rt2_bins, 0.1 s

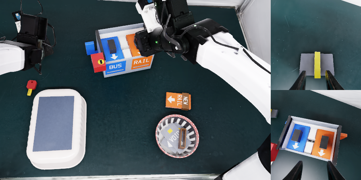R 417 -90 189, 57 32 -76, 44 -89 -5, 43. L 485 269 59, 65 29 -70, 42 -91 1, 33. Camera 1 2 714, 43 -10 -90, -5 -99 9

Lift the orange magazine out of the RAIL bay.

0 128 128 128 128 128 128 136 129 129 126 128 128 128 157
